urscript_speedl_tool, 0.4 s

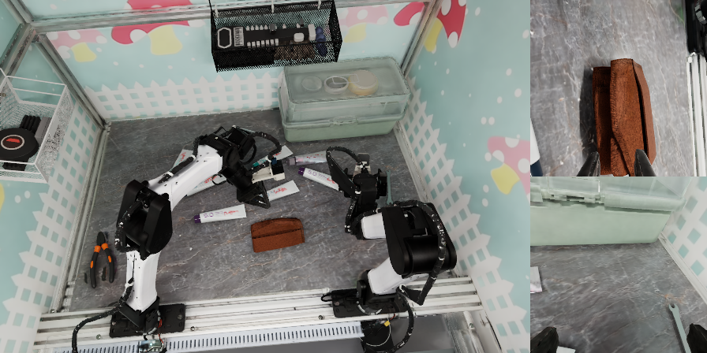R 293 853 527, 26 34 90, 96 -21 -20, 94. L -17 818 409, 58 76 -29, 9 -41 -91, 20. Camera 946, -2 86 52, 100 2 0

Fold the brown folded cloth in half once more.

speedl(in_tool([0.000, 0.000, 0.000, 0.00, 0.00, 0.00]), a=5) # right
rq_move(0) # right
speedl(in_tool([0.001, 0.001, 0.001, 0.00, 0.00, 0.00]), a=5) # left
rq_move(201) # left
